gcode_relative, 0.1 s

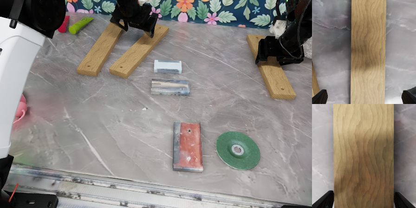R 479 -329 22, 42 -1 -91, -5 -100 -1, 72. L 541 102 79, 39 -16 -91, -39 -92 0, 92. Camera -104 28 419, 69 1 -73, 4 -100 2

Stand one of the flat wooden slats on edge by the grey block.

T1 G91 G1 X-4.5 Y0.1 Z1.8 A0.1 B0.9 C0.0 S77.1
T2 G91 G1 X3.2 Y-2.4 Z-1.6 A-0.3 B-0.8 C0.0 S93.0
